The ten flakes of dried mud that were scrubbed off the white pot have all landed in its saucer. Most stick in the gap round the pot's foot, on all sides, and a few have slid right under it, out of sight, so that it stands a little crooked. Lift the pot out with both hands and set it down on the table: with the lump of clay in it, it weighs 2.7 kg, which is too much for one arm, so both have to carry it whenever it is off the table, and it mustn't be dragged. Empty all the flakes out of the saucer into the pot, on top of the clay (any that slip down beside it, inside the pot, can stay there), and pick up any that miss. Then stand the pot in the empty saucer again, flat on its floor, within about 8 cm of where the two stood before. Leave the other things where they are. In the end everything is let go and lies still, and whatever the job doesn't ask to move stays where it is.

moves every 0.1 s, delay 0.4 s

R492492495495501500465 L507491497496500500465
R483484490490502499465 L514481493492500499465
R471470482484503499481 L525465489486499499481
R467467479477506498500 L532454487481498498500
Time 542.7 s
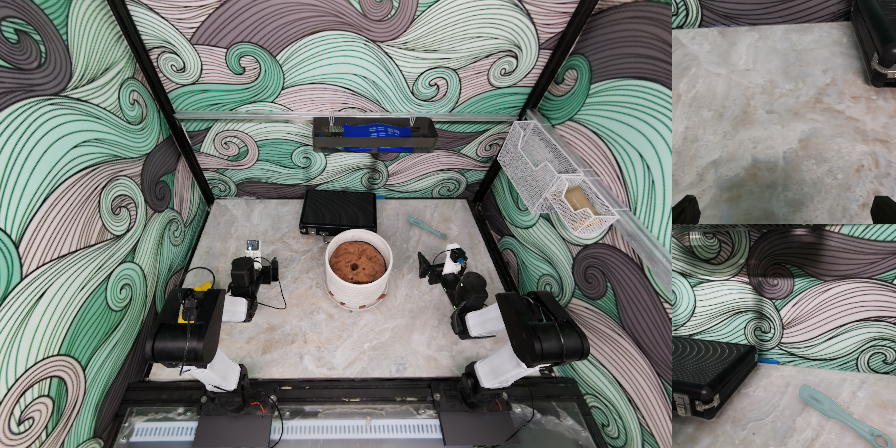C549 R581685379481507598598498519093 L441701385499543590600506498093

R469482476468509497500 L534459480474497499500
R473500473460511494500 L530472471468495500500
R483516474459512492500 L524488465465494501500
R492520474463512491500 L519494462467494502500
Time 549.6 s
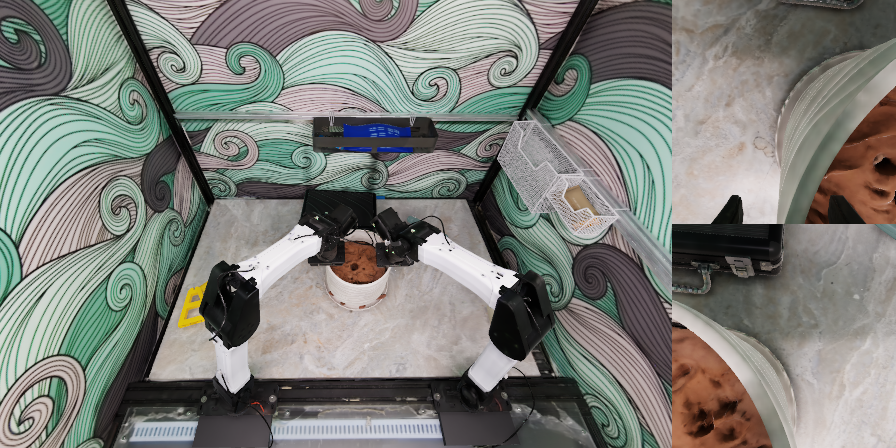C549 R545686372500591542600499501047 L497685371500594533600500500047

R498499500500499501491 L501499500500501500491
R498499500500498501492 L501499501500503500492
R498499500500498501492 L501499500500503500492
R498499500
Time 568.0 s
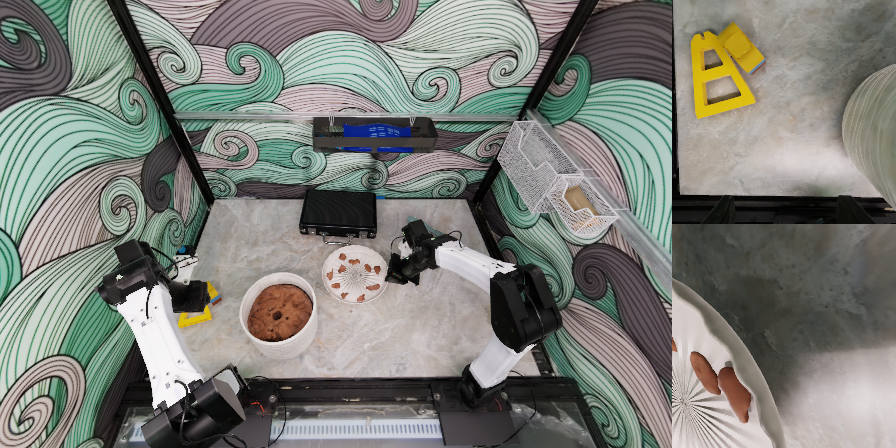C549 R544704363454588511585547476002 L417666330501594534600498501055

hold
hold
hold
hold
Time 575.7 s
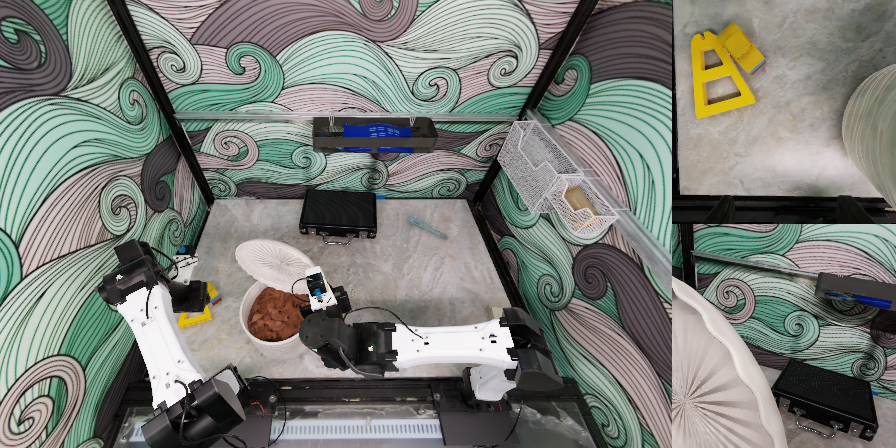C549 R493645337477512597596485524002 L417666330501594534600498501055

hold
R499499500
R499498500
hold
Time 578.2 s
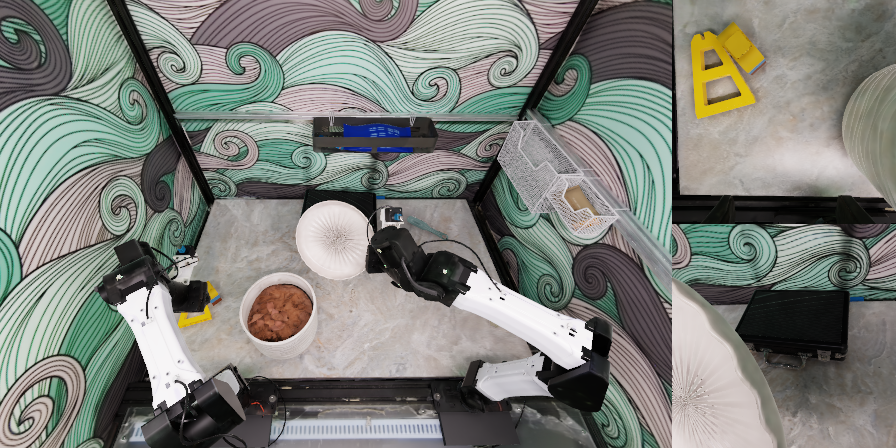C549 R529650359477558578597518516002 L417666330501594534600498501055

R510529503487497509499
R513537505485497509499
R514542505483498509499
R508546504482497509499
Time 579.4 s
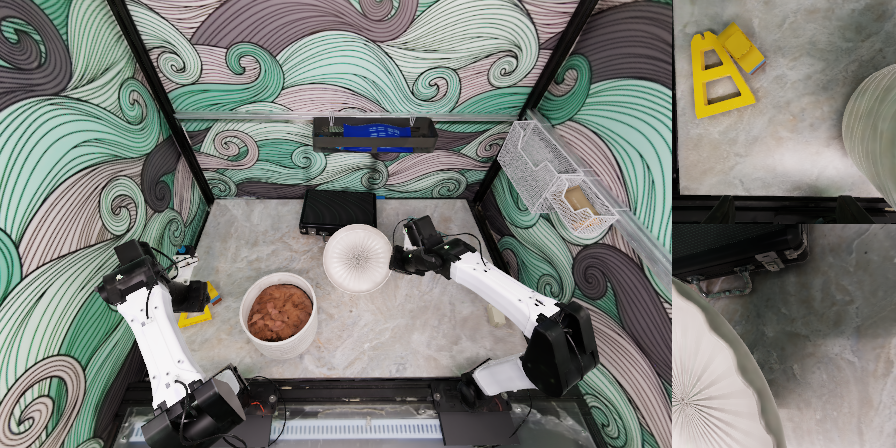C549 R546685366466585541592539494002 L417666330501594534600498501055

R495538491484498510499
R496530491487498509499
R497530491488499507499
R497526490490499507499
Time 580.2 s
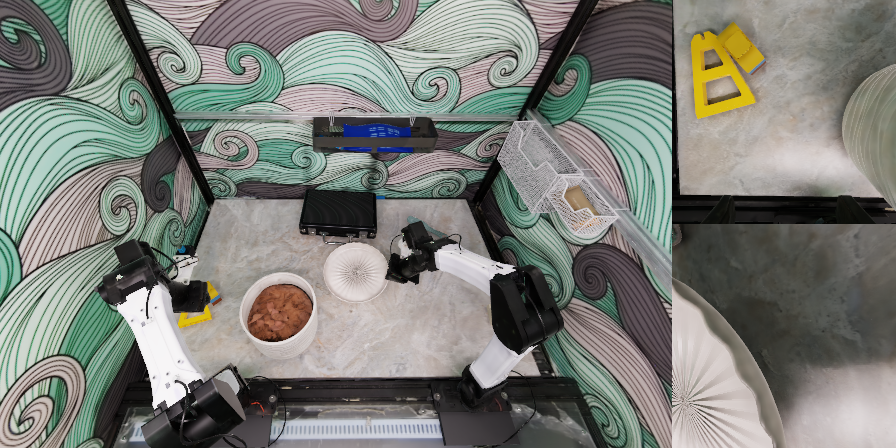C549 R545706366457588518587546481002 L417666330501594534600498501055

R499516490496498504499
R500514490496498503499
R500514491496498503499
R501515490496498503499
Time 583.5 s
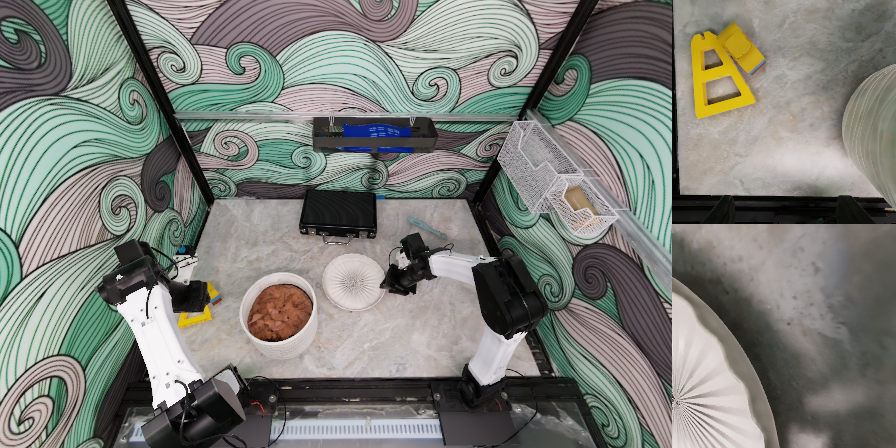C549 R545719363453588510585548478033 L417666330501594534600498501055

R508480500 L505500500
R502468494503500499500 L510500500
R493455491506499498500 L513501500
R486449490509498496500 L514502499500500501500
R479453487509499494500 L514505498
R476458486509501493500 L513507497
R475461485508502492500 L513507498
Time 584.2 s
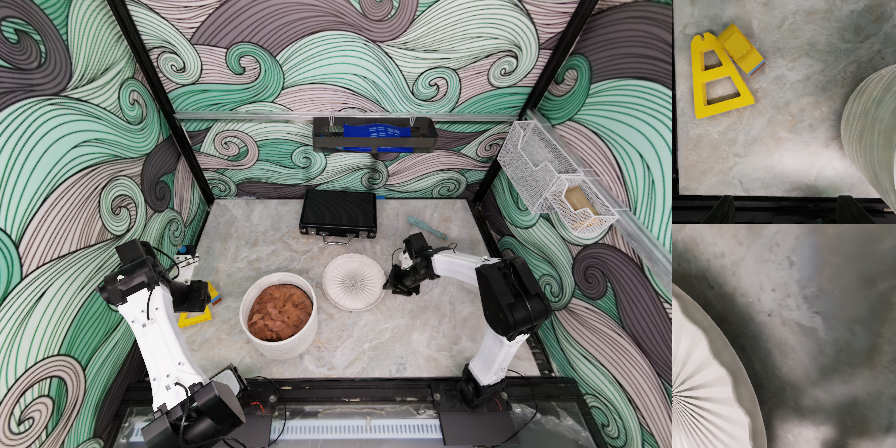C549 R547716361454588509585547477033 L418666331501594534600499501055

R484469492507503494500 L508506499
R484468495508504494500 L508505500
R482467492509504493500 L508506500
R476461489510504492500 L512506500
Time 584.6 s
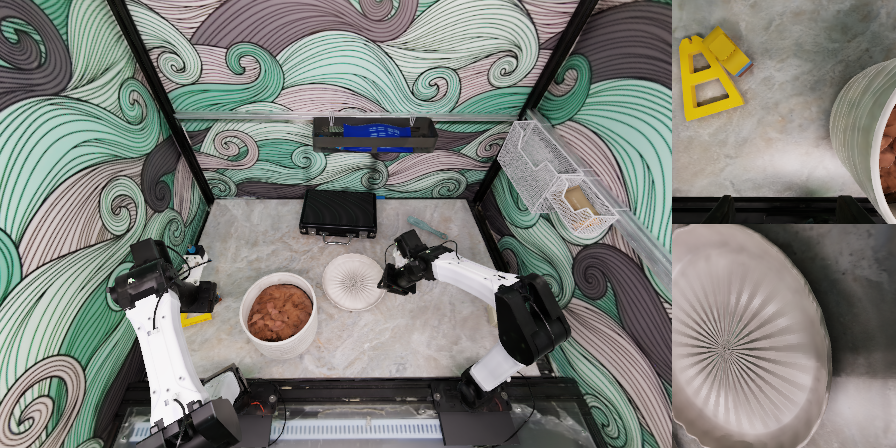C549 R541706356458590513588544485033 L422666330501594535600499499055

R481465493509503496500 L508506499
R484465495509505496500 L508505499
R484466492509505494500 L508506500
R476461488511504493500 L511506500
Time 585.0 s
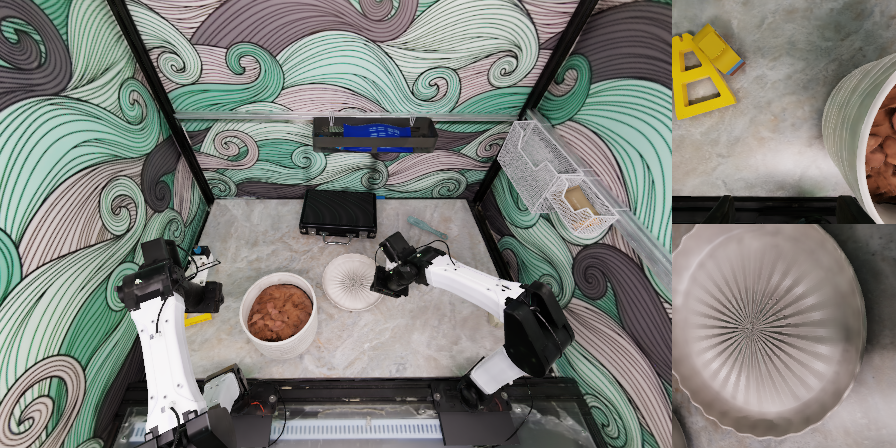C549 R533699351466592518593536489033 L426666330501594534600499500055

R481468491509503495500 L507506500
R485474493508505493500 L507505500
R485478491508506491500 L508506500
R477473488510504490500 L511506501
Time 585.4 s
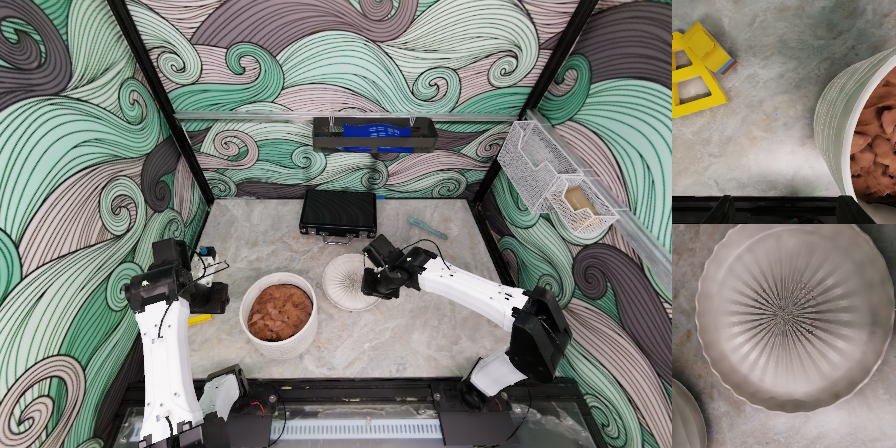C549 R527692348471593523595532492033 L429667330501594534600499500055

R483477490508503493500 L507506500
R486477492509505493500 L507505500
R486479490509506491500 L508506500
R477475487511504490500 L511506500499499501500
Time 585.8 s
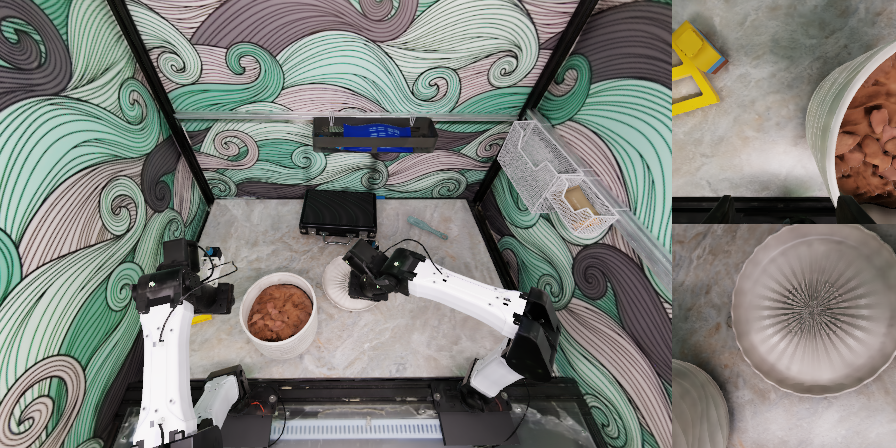C549 R519684343476592530596526496033 L432667330501594534600499499055

R483480489509503493500 L506505501
R486485490510504492500 L506505501
R488488490510505491500 L506506501
R483488490511505491500 L508506501
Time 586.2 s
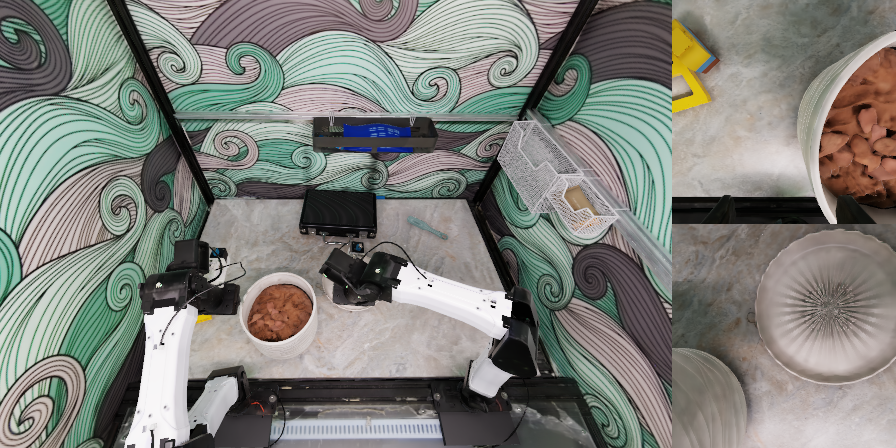C549 R508677338483591537598518499033 L436668329502594534600499499055

R483489488510503492500 L506506500
R494490494508504493500 L503504501
R498490498508504494500 L502504501
R499491499507504495500 L502504501
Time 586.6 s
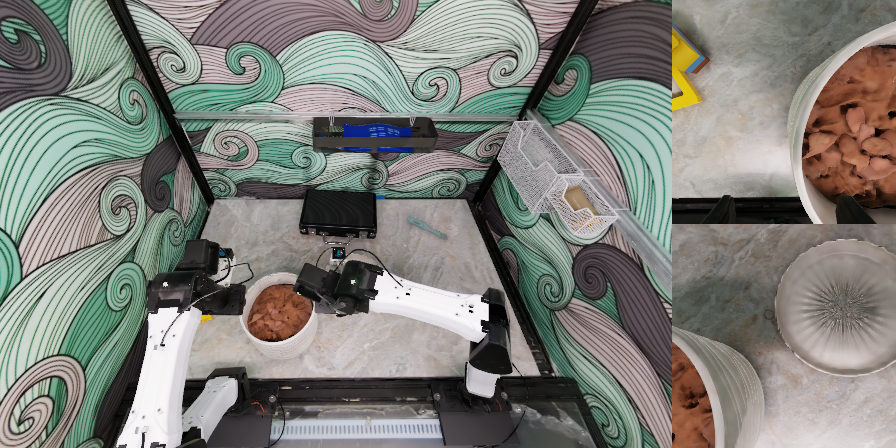C549 R500674333489589543599511502033 L439668329502594533600499498055

R496492498507503496500 L503504501
R496493497507503497500 L502505500
R497493498506502497500 L502505500
R497492498506502497500 L501505500
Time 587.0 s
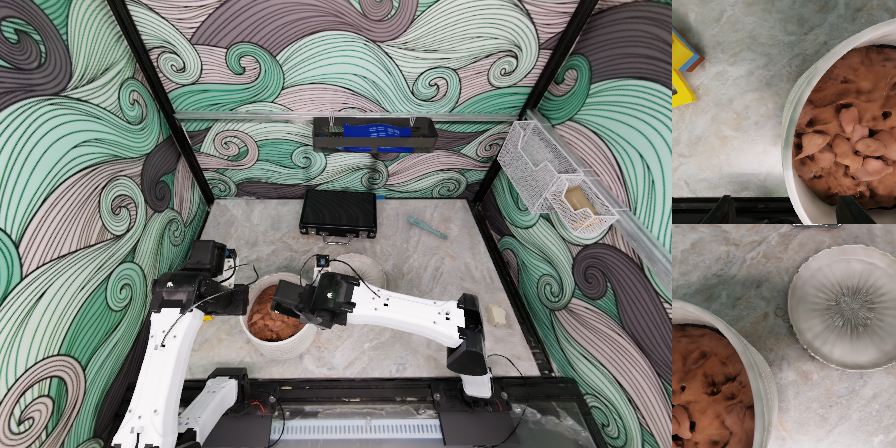C549 R494673329495588548600505502033 L441669329502594533600499499055

R496492499506502497500 L502504501
R498493499506502497500 L501504501
R501494500505502498500 L500504501
R503494501505502498500 L499504501
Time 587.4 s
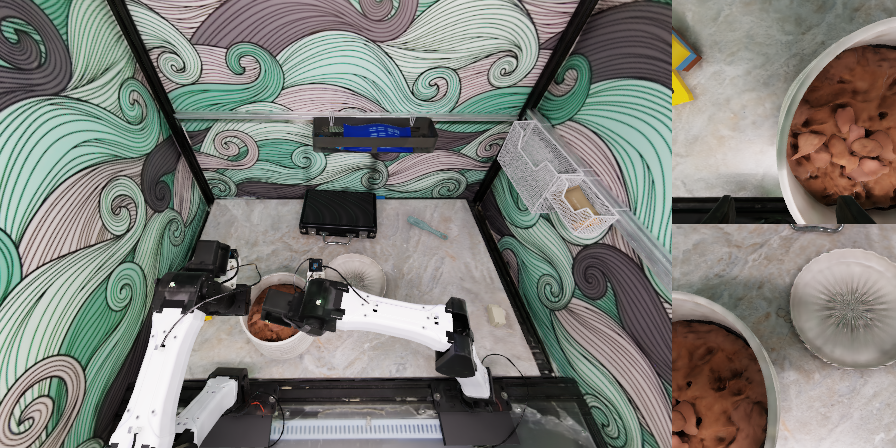C549 R491673327497586550600502502033 L442669329502594533600499500055

R503492502504502499500 L499504501
R502492502504502500500 L500504500
R502493502504502500500 L500502500
R502494502504502500500
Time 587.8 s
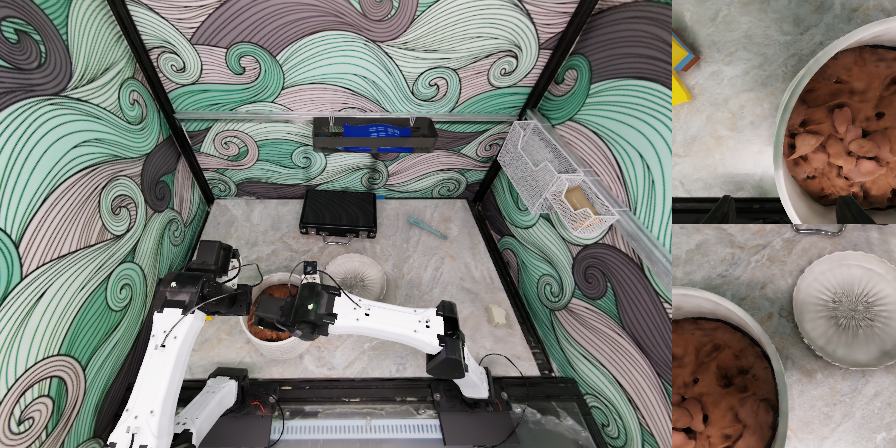C549 R490673326499585552600500502033 L442669329501594533600499500055

R501494502504501500500
R501496501
R501498501
hold
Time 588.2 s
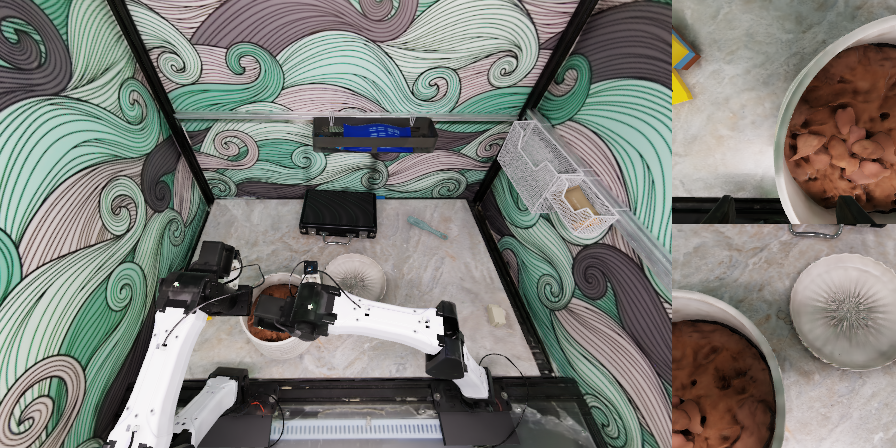C549 R490672326500585553600499501033 L442670329500594533600500500055

hold
hold
hold
R499511504498500500513 L499510502500500500491
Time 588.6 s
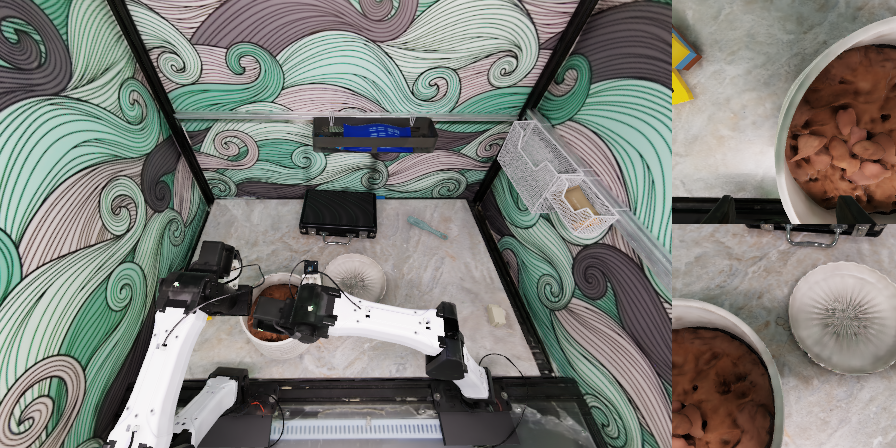C549 R490671327501583556600499501033 L442670330500594533600500500055

R497522508497500500513 L497521505500500500491
R496531513496500500507 L496529508500501500495
R495530515496500502500 L497526511
R493524514496499503500 L498518512503501499500
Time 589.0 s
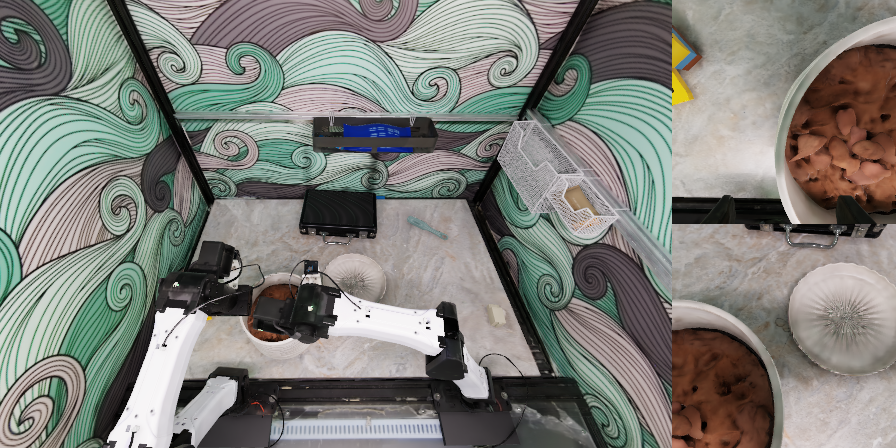C549 R490671327501583556600499500036 L442670330500594533600500500054

R492519510496499504500 L500513512504501499500
R492514507497498504500 L500511511503501499500
R494514506497498504500 L500510510
R496513506497498503500 L500509508
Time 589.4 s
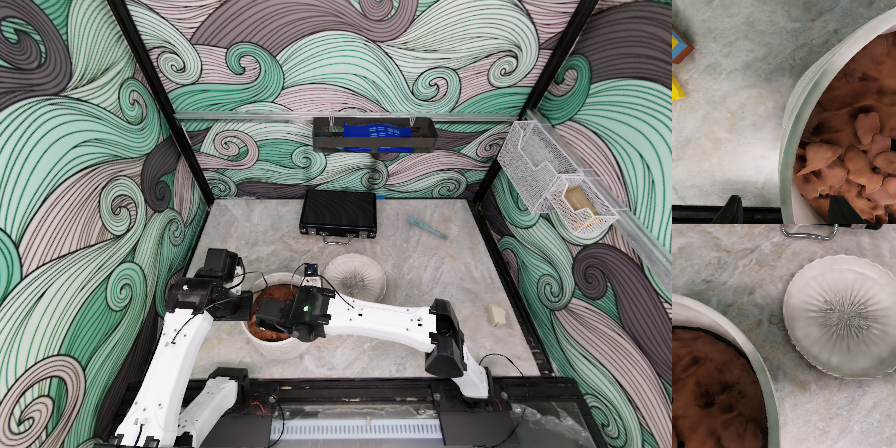C549 R491679329504583555600496499045 L441679330499595530600501501047

R496509505497499503500 L500507507
R496505505497499503500 L501507506
R497506505497499503500 L501507505
R498509505497499502500 L501509505
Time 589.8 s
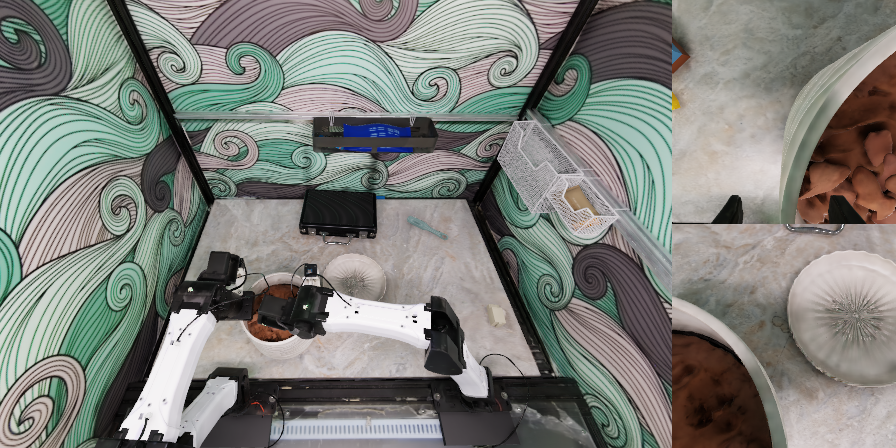C549 R490685333503584555600496499045 L441683332499595533600501501047

R499510504497499502500 L500508504
R498507502497498502500 L500506504
R498504501497498502500 L500503503
R498502500497499502500 L501502502
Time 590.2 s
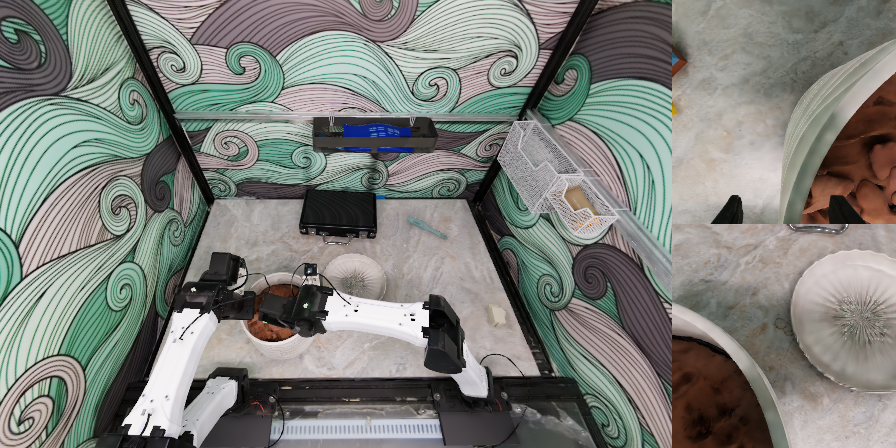C549 R489687334502584555600498499045 L441685333499594533600501501047

R499501500496499502500 L501502501
R499501500496499502500 L501502500
R499501500497499502500 L501502500
hold
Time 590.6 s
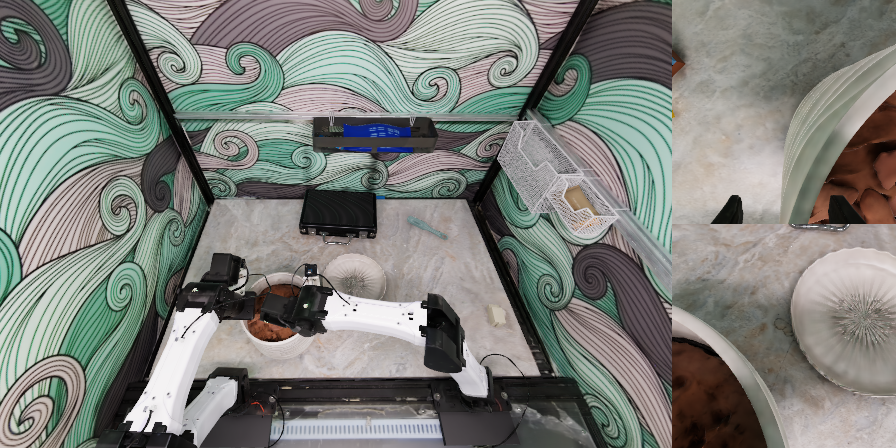C549 R489689335502584555600497500045 L441687334499594534600501501047

R500498499
R499495499
R500495500
R500495500
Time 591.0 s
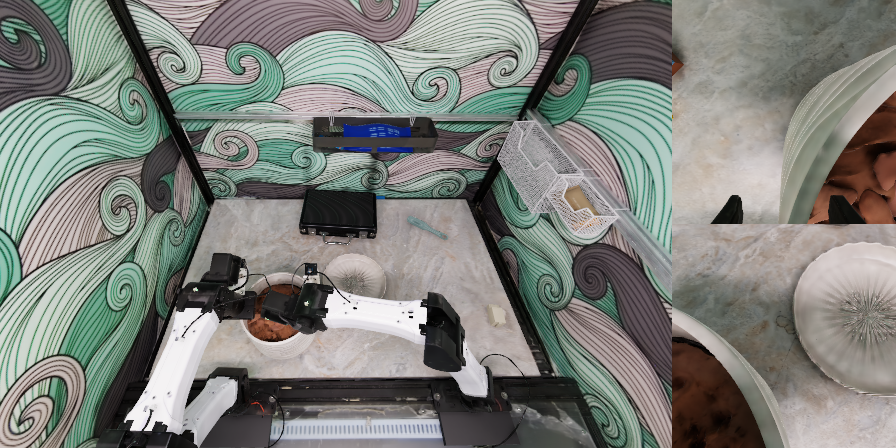C549 R489690335501585553600498500045 L441687334500594533600500500047

R501495500
R501497500
hold
hold
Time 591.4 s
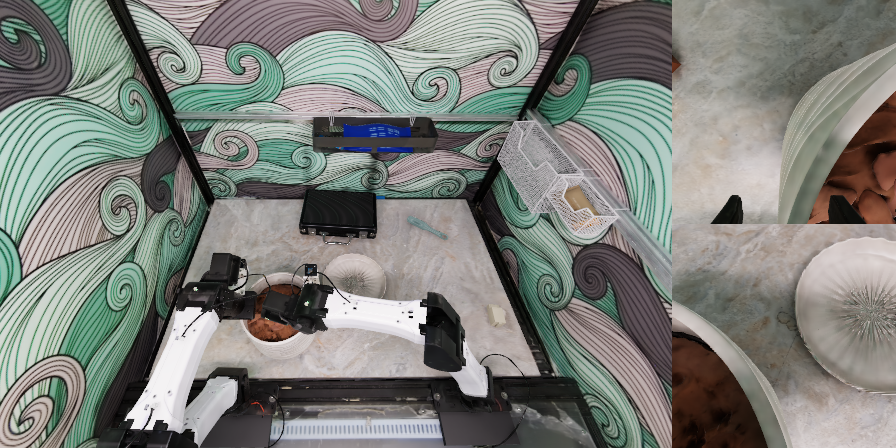C549 R489690335501586552600499501045 L441687334500594533600500500047

hold
hold
hold
R500500501500500499460 L499500500500500500460
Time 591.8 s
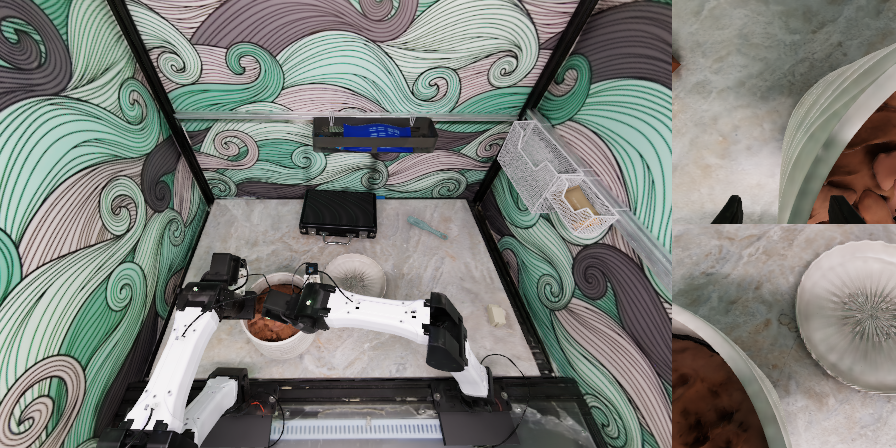C549 R489689335500585552600500501045 L441687334500594533600500500047

R500500501500500499460 L500500500500500500460
R500500501500500499475 L500500500500500500473
R498499498500498498490 L499496503502500501492
R498499498500498498490 L499497503502500501492
R498499498500498498490 L499497503502500501492
R499499499 L499497503
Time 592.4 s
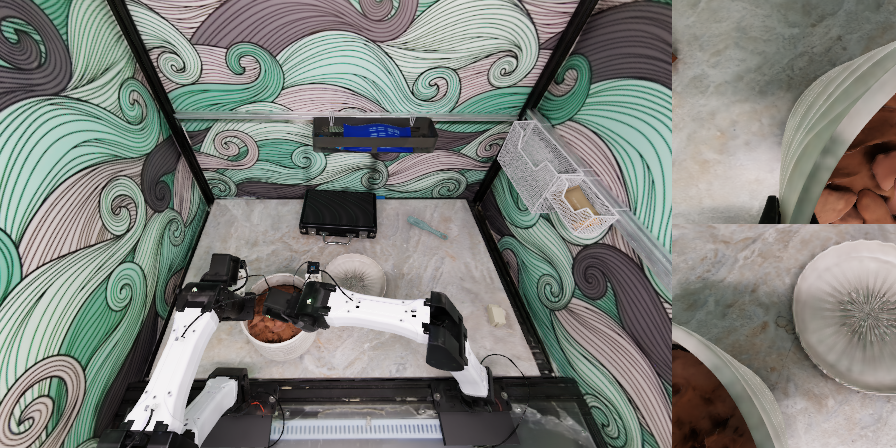C549 R489689336500585552600501498011 L441687333501595532600499500009

R499499499 L499497503
R499499499 L499497503
R499499499 L499497503
L499497503
L499497503
L499497503
L499497503
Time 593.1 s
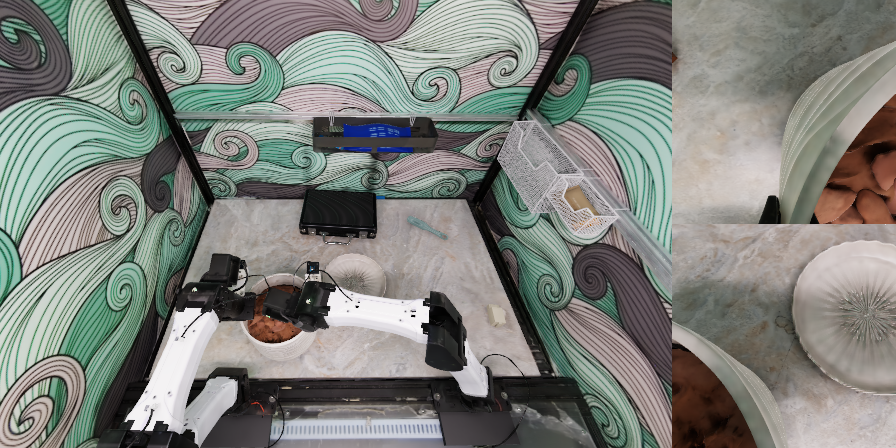C549 R489689336501585552600500499011 L441687333501595532600499500009

L500497503
R499492502503499500490 L499490505503500500492
R499486504505499500490 L499484506505500500492
R499472508507500500490 L499471509508500500492
R500459512510500500490 L499458511510500500492
R502446513511500501490 L501443513511500500492
R504434517513501503490 L503430518514500500492
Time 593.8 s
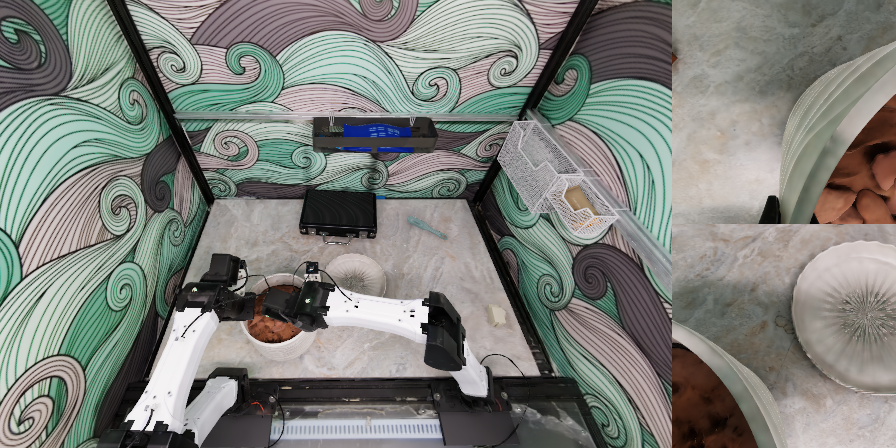C549 R489689336501586552600499499011 L441687333501595532600499500009

R516437527515502503490 L515432528515500499492
R529445534515502502490 L527442536515500498492
R531457533514502501490 L528456536514499497492
R536461536514501502490 L535464537514498495492
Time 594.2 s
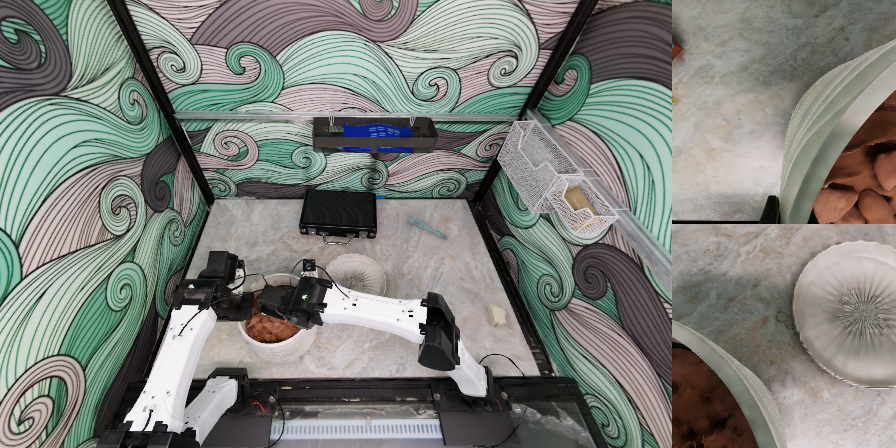C549 R489684335502587549600497501011 L440683332500596529600500500009

R538464539514500503490 L537466538514497494492
R540466539514500504490 L539466539515497495492
R541465542514500504490 L541467541515497495492
R542465543515500504490 L541467542515496495492
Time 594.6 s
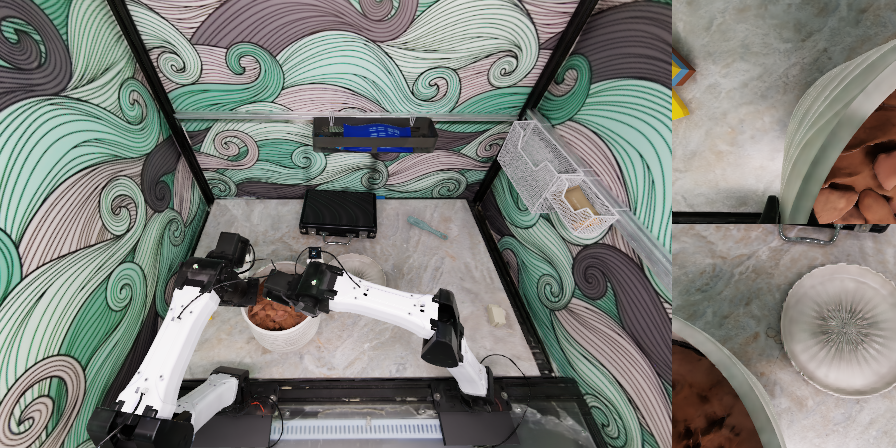C549 R494677339503587550600496500011 L445674337497596529600503497009

R542465543515500505490 L541466543515497496492
R542467543514501505490 L541466543515497496492
R542467542514501505490 L540467542515497496492
R542467542514500505490 L539466541515497497492
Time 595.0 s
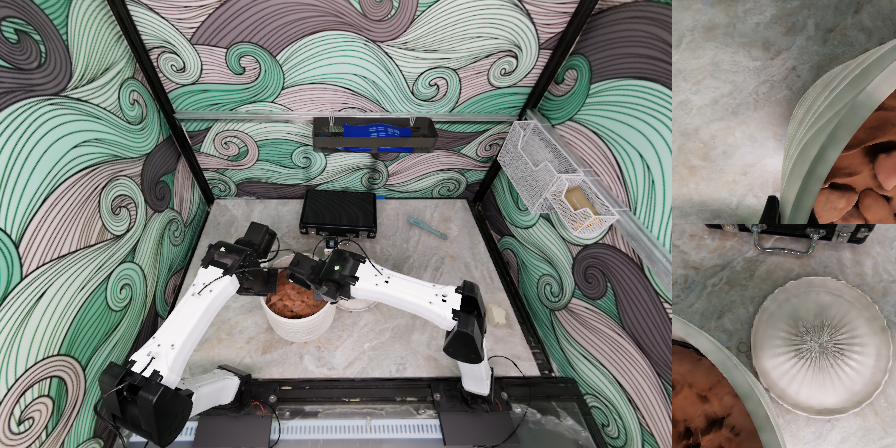C549 R505677346504587549600495501011 L456675344498596528600503497009

R530466533514501505490 L527465533515497497492
R530467532513501505490 L528466532514497497492
R532468533513501506490 L529466533513497498492
R538470535512501507490 L535467536513498499492
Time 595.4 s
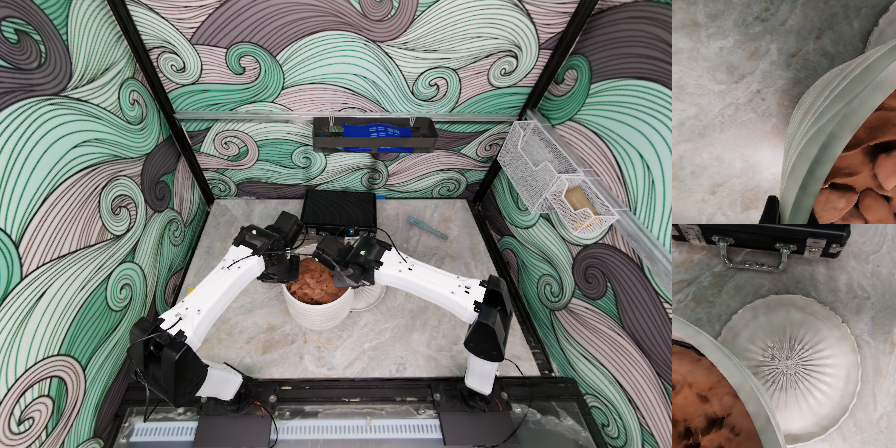C549 R516677353505588548600494501011 L468676351499596527600502498009

R531468529513502506490 L529467531514498497492
R528468527512501505490 L526468528513498497492
R524469524511502506490 L520467524512497498492
R523472523510502507490 L520468523511498499492
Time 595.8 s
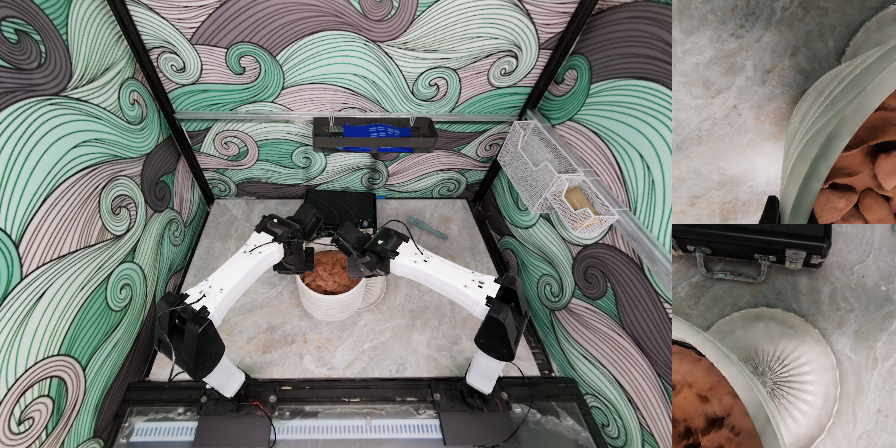C549 R527678361504589546600495502011 L478676358498597525600502498009

R523472521511502506490 L520470522511498499492
R520471519511502506490 L517469520512498499492
R514469515512502506490 L511467516512498499492
R511469513512502507490 L508466515512498499492
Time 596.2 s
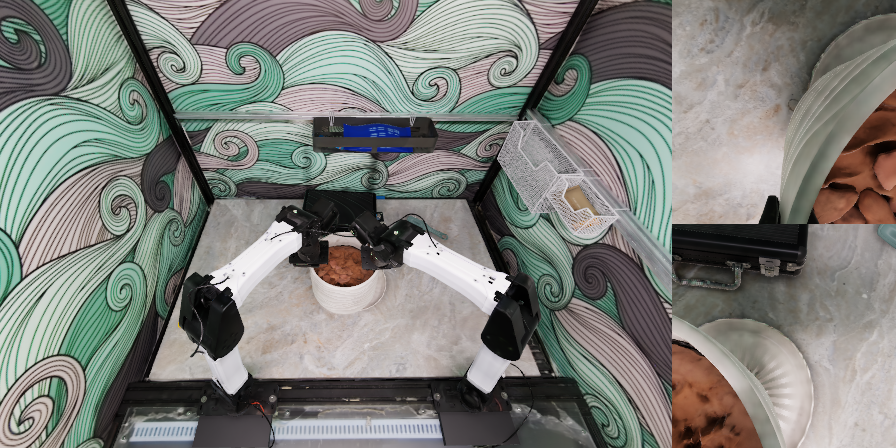C549 R534678366505589545600494502011 L486677363499597524600501498009

R510469513512502507490 L507466514512498499492
R511469513512502507490 L508467515512498499492
R512469514512502506490 L509467516513498499492
R513469514512503506490 L510467516513498498492
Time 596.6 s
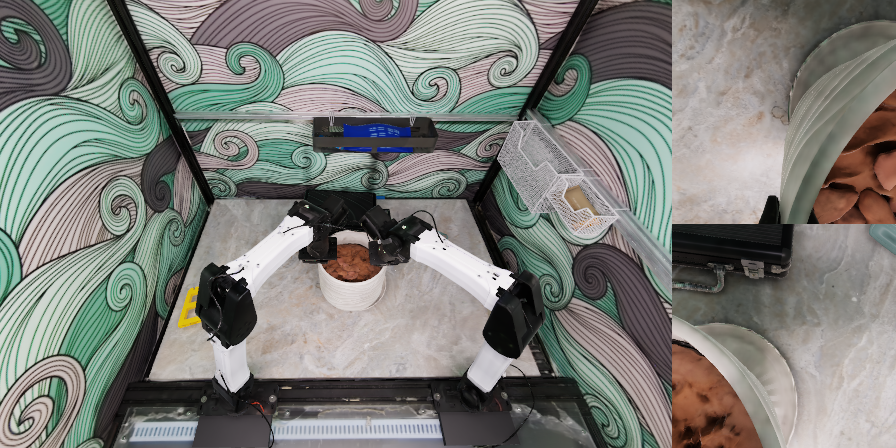C549 R540680369505590543600494502011 L492679367500598522600501499009

R513469514512503506490 L510468516512498498492
R510468512512503506490 L507467514512499499492
R507468510512503506490 L504466512513499499492
R505467509513503506490 L502466511513498499492
